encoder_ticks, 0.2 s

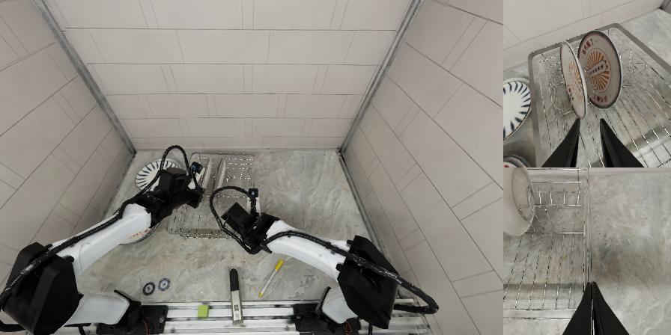R joints 53 90 59 -32 34 46, 293 -76 115, 67 -4 -74, -4 -100 1, 2. L joints -23 85 57 -12 0 5, 390 128 158, 70 -30 -65, -45 -89 -7, 26. Camera -52 -61 806, 65 -1 -76, -1 -100 1
2647,3073,2724,1684,2435,2576,2,1785,3020,2697,1915,2043,2103,26

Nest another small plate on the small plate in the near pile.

2647,3073,2724,1684,2435,2576,0,1785,3023,2707,1926,2039,2101,27
